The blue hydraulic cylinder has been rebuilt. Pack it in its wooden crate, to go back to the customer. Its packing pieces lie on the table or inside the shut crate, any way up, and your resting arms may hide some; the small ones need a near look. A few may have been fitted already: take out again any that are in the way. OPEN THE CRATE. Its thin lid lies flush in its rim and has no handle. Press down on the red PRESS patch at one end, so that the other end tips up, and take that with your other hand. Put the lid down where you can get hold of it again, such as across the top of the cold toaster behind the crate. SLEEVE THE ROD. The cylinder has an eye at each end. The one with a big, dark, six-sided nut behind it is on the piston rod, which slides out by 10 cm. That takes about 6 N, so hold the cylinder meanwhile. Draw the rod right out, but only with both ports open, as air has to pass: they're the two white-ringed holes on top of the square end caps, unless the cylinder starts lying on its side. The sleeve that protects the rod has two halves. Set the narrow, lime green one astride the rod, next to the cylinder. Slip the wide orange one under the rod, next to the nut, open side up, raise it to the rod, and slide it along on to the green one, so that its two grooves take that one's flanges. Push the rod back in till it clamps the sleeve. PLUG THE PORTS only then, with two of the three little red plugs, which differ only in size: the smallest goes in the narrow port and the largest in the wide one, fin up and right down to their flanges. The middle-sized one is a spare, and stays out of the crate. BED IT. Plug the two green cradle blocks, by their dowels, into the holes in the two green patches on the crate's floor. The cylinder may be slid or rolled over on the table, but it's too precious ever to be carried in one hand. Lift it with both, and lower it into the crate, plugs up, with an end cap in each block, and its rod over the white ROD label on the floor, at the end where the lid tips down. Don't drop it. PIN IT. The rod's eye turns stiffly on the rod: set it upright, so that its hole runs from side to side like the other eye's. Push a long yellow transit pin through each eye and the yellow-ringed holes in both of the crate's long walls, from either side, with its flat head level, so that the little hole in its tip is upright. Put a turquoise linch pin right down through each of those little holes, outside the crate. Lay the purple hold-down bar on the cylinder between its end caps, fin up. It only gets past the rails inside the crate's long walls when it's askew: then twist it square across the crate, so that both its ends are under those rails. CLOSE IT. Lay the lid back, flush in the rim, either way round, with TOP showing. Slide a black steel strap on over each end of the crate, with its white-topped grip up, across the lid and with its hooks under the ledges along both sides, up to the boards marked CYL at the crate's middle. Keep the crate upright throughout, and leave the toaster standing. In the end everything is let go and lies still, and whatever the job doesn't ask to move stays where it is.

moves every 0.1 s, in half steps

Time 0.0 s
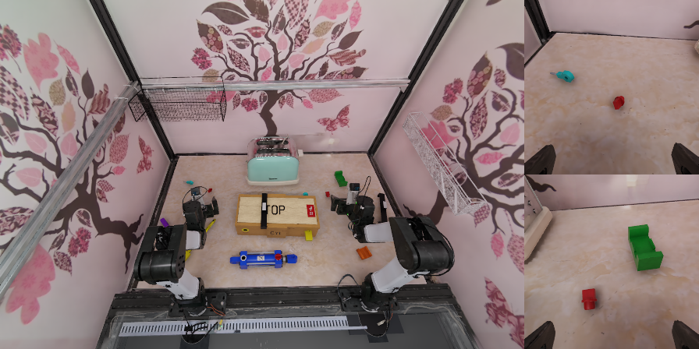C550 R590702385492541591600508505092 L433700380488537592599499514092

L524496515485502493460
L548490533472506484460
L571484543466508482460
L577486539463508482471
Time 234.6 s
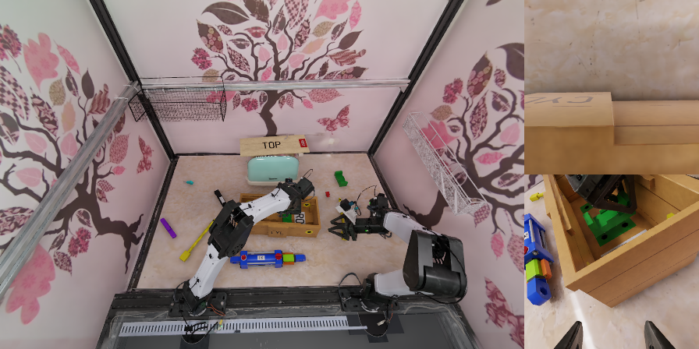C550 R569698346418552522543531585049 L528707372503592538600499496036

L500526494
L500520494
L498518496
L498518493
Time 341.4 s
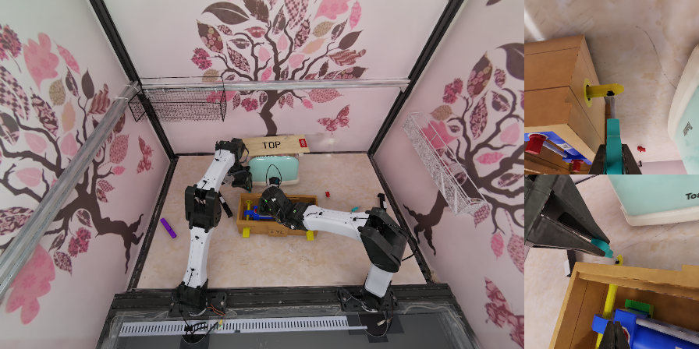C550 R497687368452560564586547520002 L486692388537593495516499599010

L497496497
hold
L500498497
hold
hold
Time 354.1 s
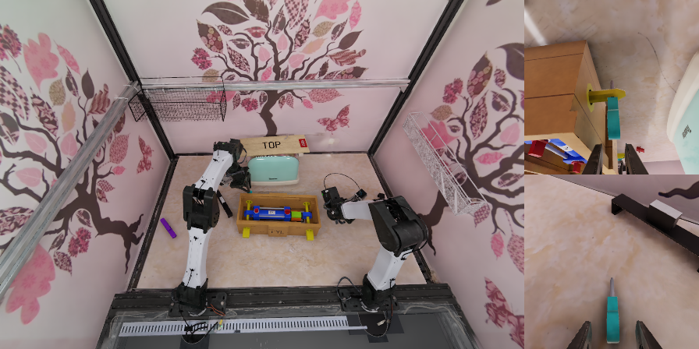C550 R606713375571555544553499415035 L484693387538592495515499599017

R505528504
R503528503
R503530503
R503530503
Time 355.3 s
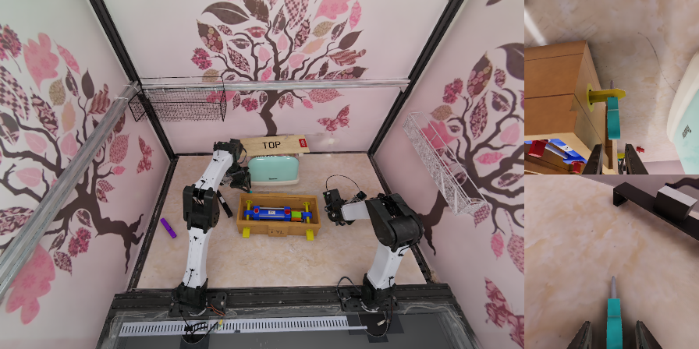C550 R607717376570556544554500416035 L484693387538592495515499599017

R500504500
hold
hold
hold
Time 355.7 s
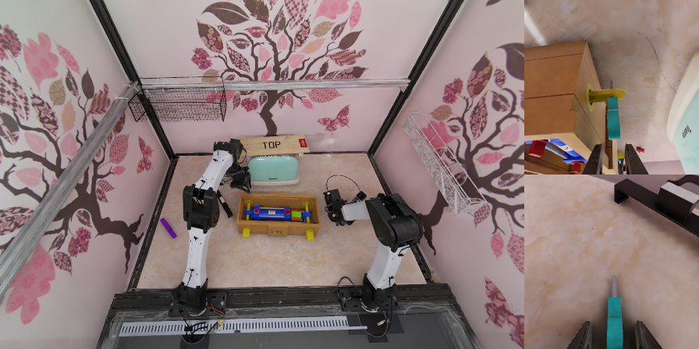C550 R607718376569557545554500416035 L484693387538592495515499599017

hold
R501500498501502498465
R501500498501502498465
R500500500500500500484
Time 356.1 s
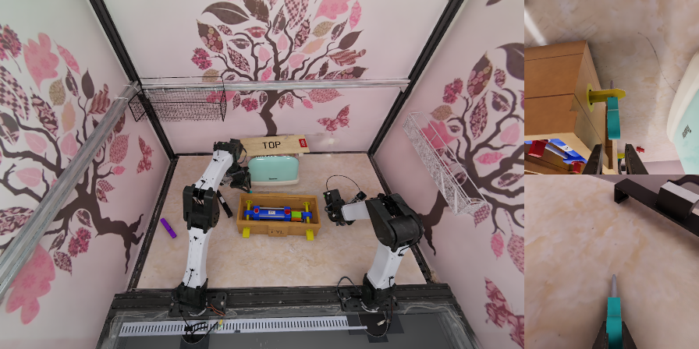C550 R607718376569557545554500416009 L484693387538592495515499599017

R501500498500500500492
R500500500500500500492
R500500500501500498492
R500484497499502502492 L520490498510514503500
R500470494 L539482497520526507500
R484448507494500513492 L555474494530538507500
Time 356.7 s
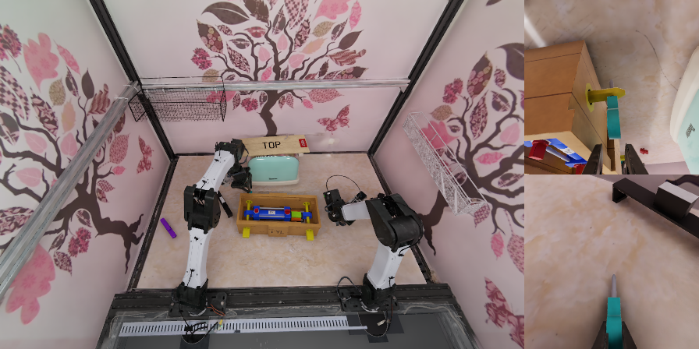C550 R607718375569558543554498416009 L487693387535593496521496598017

R468426523494500523492 L568468494536544507500
R468430528499500523492 L547472500530532504500
R458438528496500530492 L539476506531530503500
R449456520485500537492 L537484505531530503500
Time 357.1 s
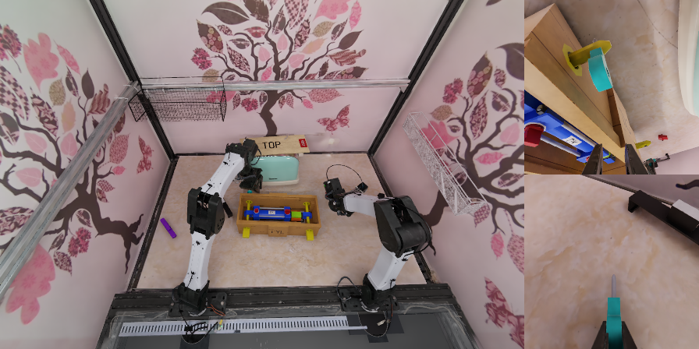C550 R603708381562565543554504416009 L496689384534594502539485591017

R452464520486500535492 L530486507527526505500
R442464522487502541492 L546480504533532504500
R437480513481502544492 L558476502537538502500
R426482514476504550492 L564476496541542503500
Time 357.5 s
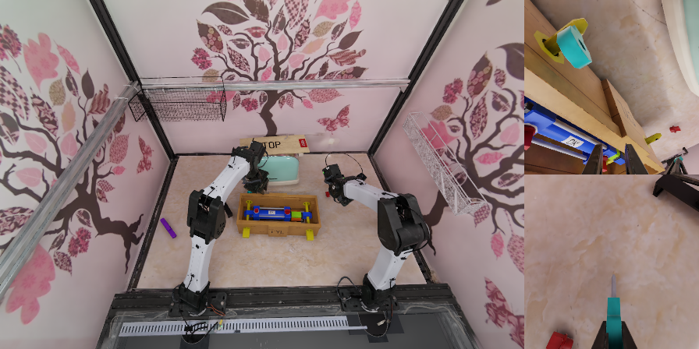C550 R594701388549578540552511415009 L503688382532594507553476581017

R419478513476506553491 L566474496544544503500
R418482502473508553492 L567474498547544503500
R418484492471510554492 L567474498547542503500
R416486485468512554492 L567476498548542501500
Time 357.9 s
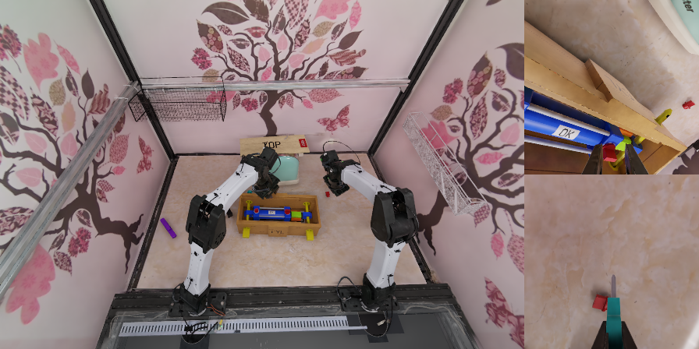C550 R583697393529590532545517412009 L512687376532593516570466562017

R416484482468514554492 L568476494548542501500
R417482475466514553492 L567476491551542501500
R416480469466516553491 L569472492552542500500
R419480463465516551492 L569472490554542498500
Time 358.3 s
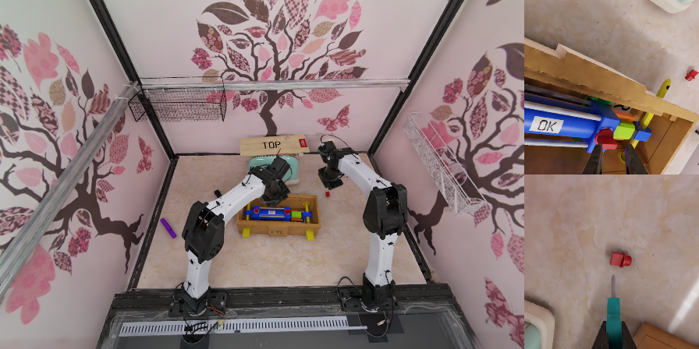C550 R572694394507598520534516408009 L521687369534591525582458538017

R418480460463518550492 L571472489554542498500
R421480460465518549491 L570474485555540497500
R424482460464518546492 L568474484554540495500
R443484462470514535492 L552474497544528495500
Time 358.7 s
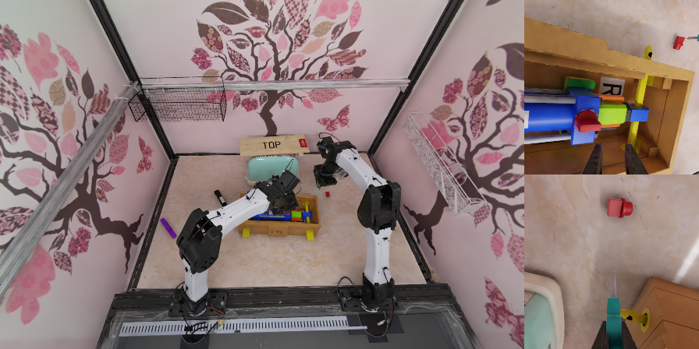C550 R562692392487599508524511403009 L530688361539586533589455512017

R450486466474512531491 L546472502540524492500
R456486471478510526491 L543472502539520491500
R458486475479508525491 L538478495538520492500
R463486479482508521491 L539474497533518491500
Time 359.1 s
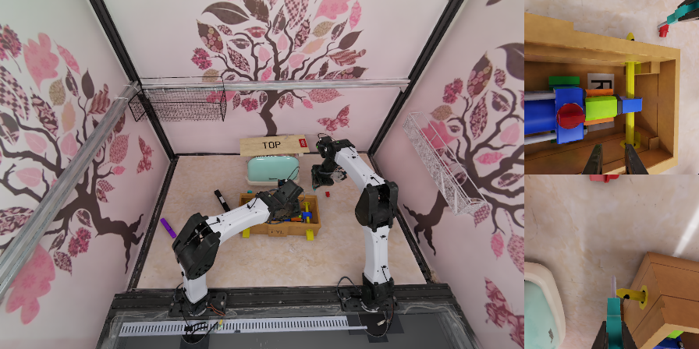C550 R557691390476597501518505402009 L533689358543582539589455496017

R465488479483508520491 L535470508527512489500
R465490479482506519491 L527468517522506490500
R467490480482506519491 L519470521518502491500
R469492481483506517491 L516474518515502492500
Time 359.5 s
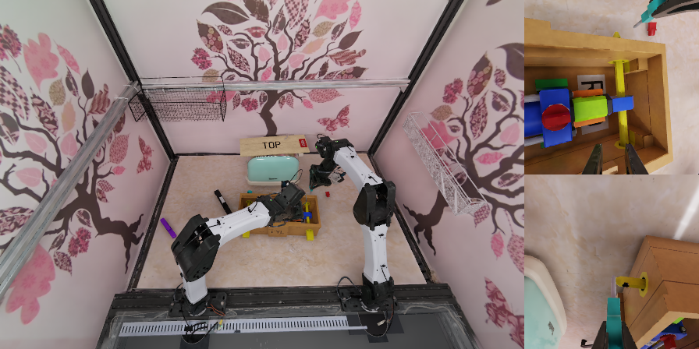C550 R554692389470595496515500401009 L536688357545579541588454491017

R468490479483506517491 L514474517514502493500
R468488479485508518491 L514476514511502493500
R474488481487506515491 L511478512509502495500
R480488483490504512491 L509482508507500495500
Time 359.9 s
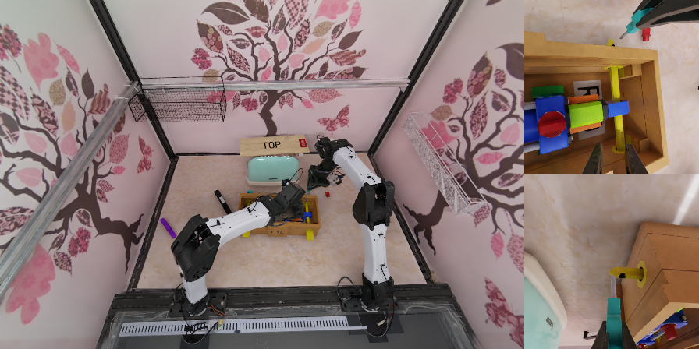C550 R551691388464593493512497401009 L537686358547577544588453488017

R484490484491502508491 L508486506505500497500
R489492485492500506491 L505490504
R490492487493500505491 L504496501
R490492487493500505491 L503496500
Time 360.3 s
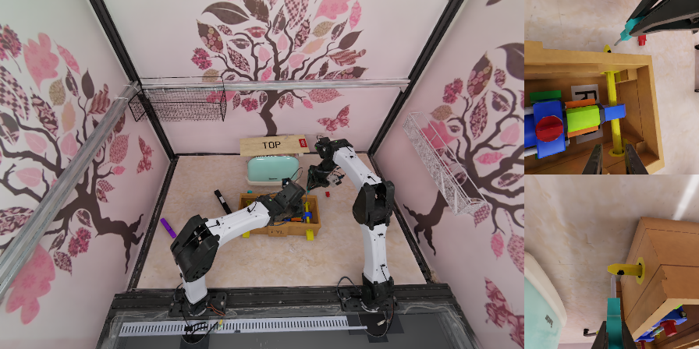C550 R551691387463592492511496401009 L537685359547575545587453488017

R492494488493500505491 L503498500
R494494492
R494496495
R496498499
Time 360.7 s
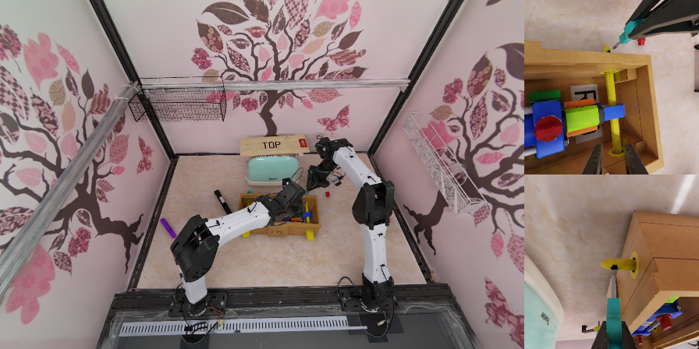C550 R550690386461592490511494401009 L537685359548575545587452488017

hold
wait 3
R500504500
R500508500
R500510500
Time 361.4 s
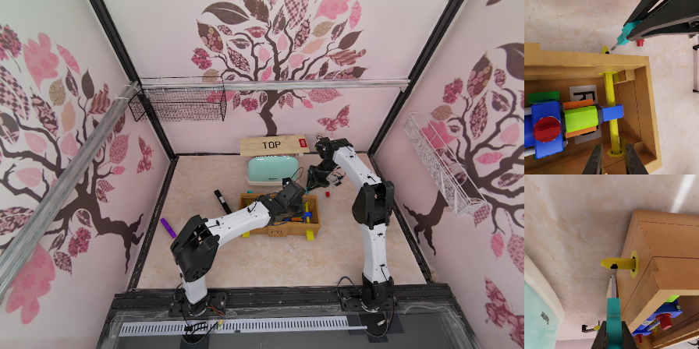C550 R550690386461591490511494401010 L537685359548575546587452487017

R500514500
R500516497
R500518497501502498491
R498516499
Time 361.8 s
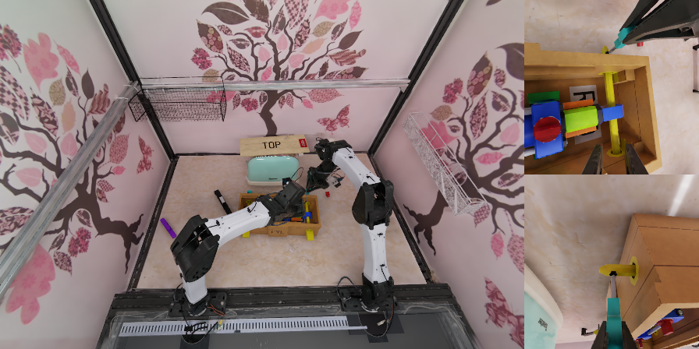C550 R550693386461591489510492401010 L537685359548575546587452487017

R500510500
R499504502
R500504500
R501504498
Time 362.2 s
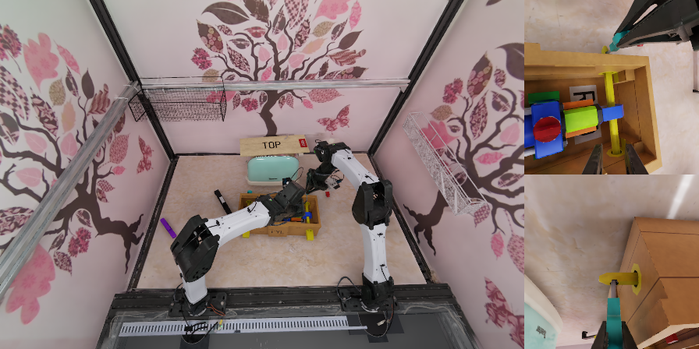C550 R550696386461591488510492401010 L537685359548575546587452487017

R501504498507500498491
R503498500507500498491
R503492500507500498491
R503484500507500498491
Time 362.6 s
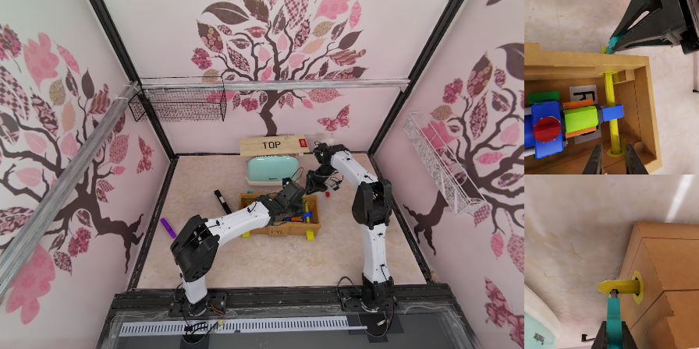C550 R550698386461591488510491401010 L537685359548575546587452487017

R503484500507500498491
R503484500507498498491
R503484500507498498491
R503484500506498500491
R502488501
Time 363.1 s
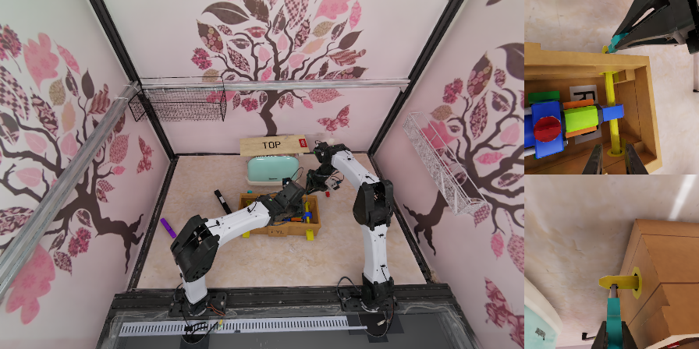C550 R550696386461592490510493401010 L537685359548575546587452487017

R502496501
hold
R498508499
R498514499
R498514499
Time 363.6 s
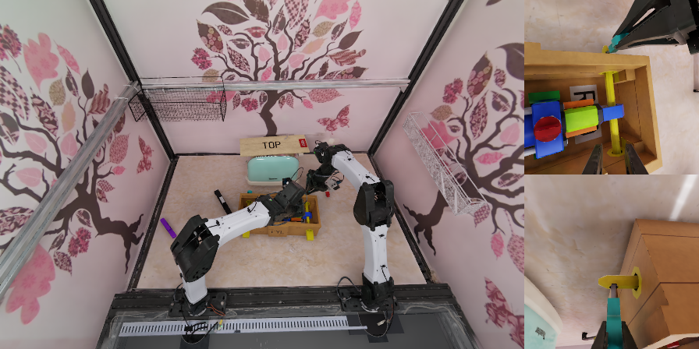C550 R550697386461592490510494401010 L537685359548575545587452487017

R498514499
R498514499
R498512499
R498510499
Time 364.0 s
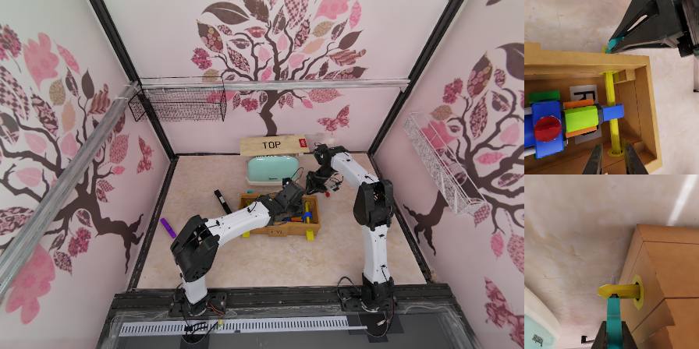C550 R550699385461592490510493401010 L537685359548575545587452487017

R497510500
R497506500
hold
hold
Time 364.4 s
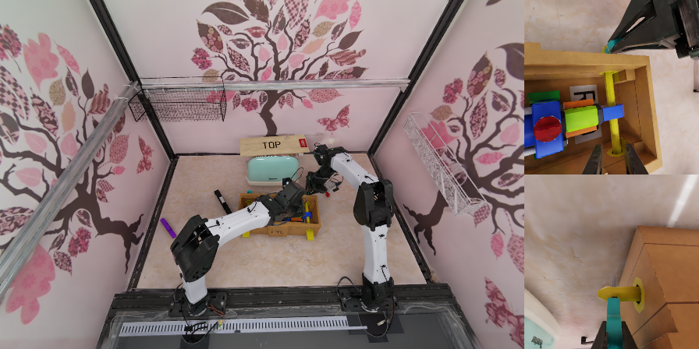C550 R550699385461592490510494401010 L537685359548575545587452487017

R498504499
hold
hold
hold
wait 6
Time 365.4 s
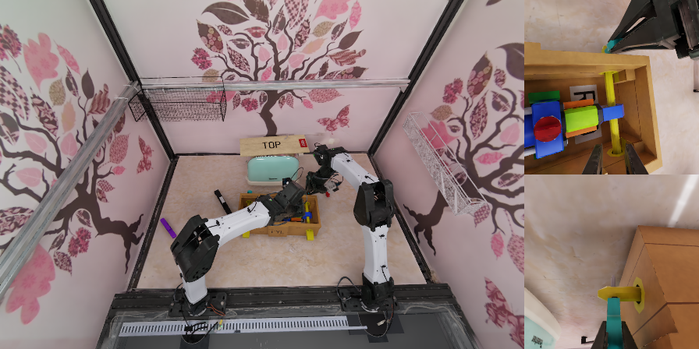C550 R550699385461592491510494401010 L537685359548575545587452487017

R500502500500500500514 L500500500498500499521
R500500500500500500507 L500500500498500499521
R500498500500500500505 L476500516500496503512
R503492503 L449498533502492507500
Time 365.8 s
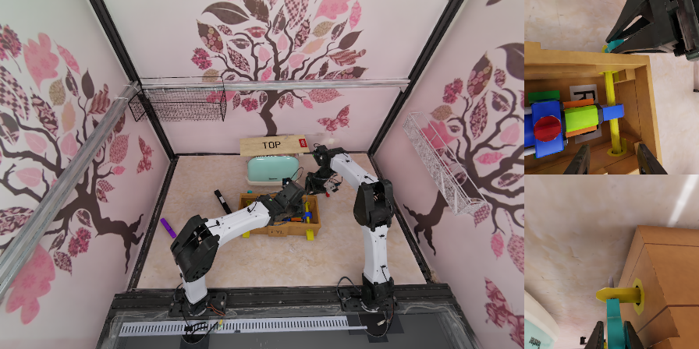C550 R549700385461592490510494401017 L537685360547575545587453488037

R505490504 L429498545504490511500
R505490504 L433496540505492509500
R506486502 L428492536505492509500
R507484504 L424488535505492509500
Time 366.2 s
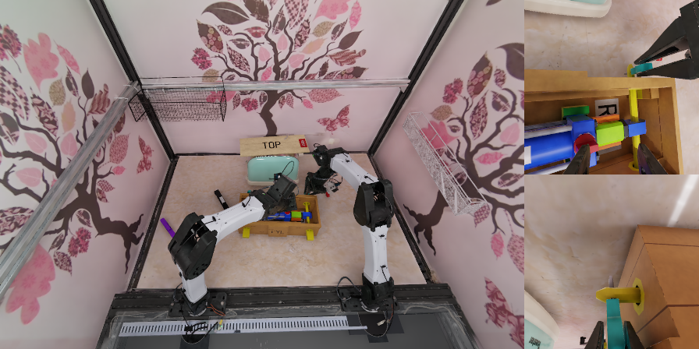C550 R549700385461592490510494401017 L528685367542577548589456493037

R507480504 L410488539505488509500
R507480504 L427492528504490508500
R506478505 L428496521502492510500
R506478505 L424500520504492511500
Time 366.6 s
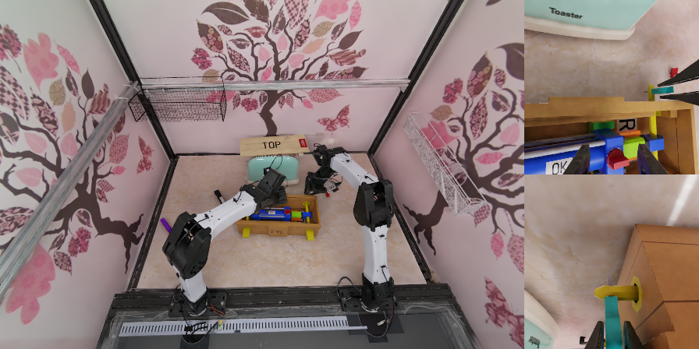C550 R549699385461592490510493401017 L518684373537577552591458498037

R508476506 L409500525503490513500
R508478506 L424498520502490510500
R509474505 L423496517502490510500
R509468505 L420500514504490511500
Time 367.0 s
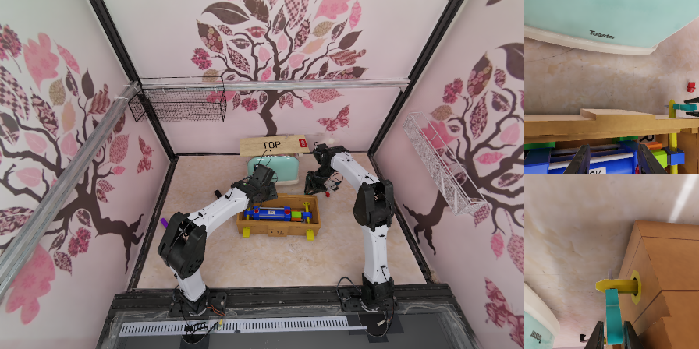C550 R549697385461592490511494401017 L508684378531578554592461503037

R510460506 L405502517503488513500
R512470505 L420500514502490510500
R513482500 L420500511504490511500
R513494497 L418502507503490513500
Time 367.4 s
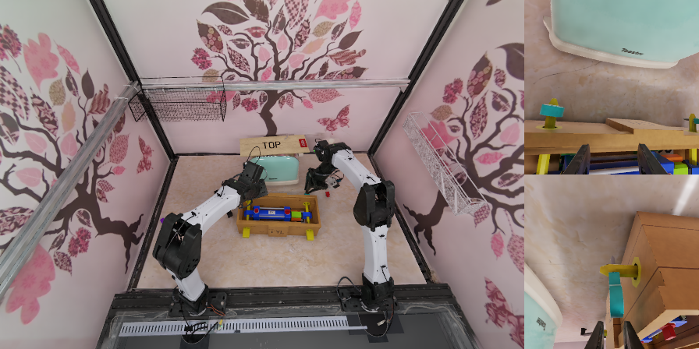C550 R549693386461592491511495401017 L497684381525579556593464509037

R513496500 L403504510503488513500
R510494503 L392504514503484513500
R510496503 L391506508501484514500
R510496503 L397508505501486514500
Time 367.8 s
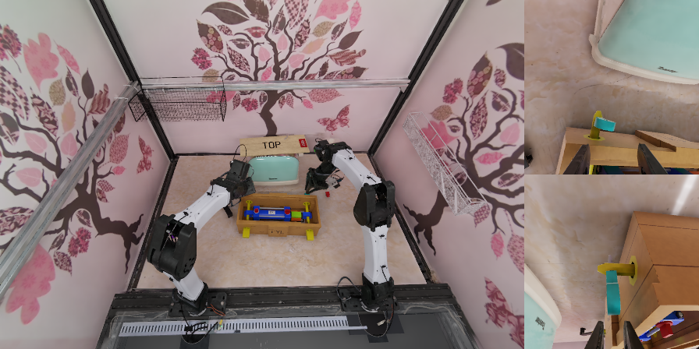C550 R549693385461592491511495401017 L482685385517580558593468517037

R509500505 L428506499501492511500
R506502502 L424508494501490511500
L418508492501490511500
R499506502 L403510492501486514500
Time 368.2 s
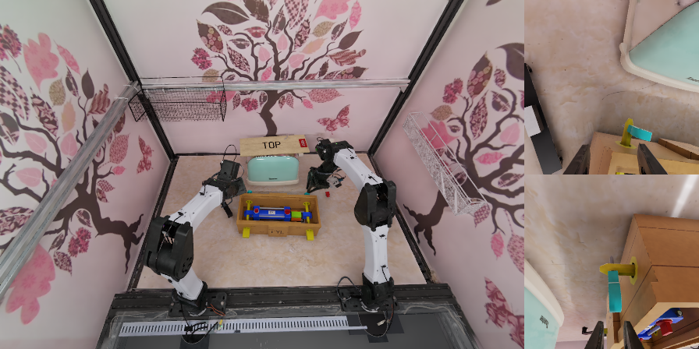C550 R551692386461592491510495401017 L471687385511581558593472522037

R499506502 L423504495502490510500
R499506502 L427504491502490510500
R498506499 L422506487501490511500
R498504499 L405508486501486511500
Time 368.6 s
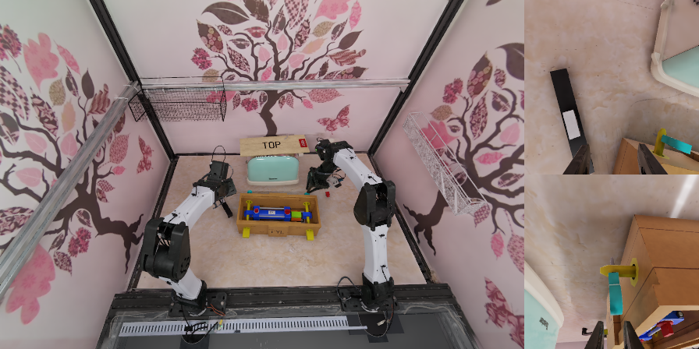C550 R550692386461592491510494401017 L459689385504582557592475529037

L425504490502490510500
L426506485501490511500
L425506481501490511500
L410510477500486513500
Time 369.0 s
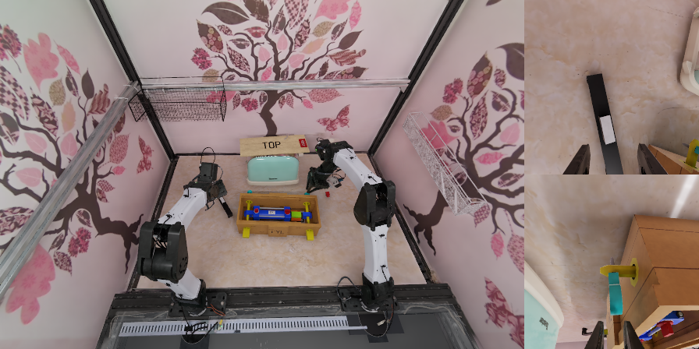C550 R550692386461592491510494401017 L448691383498583556591479535037

L427504481502490510500
L430504478501490511500
L428506474501490511500
L409510468500486513500
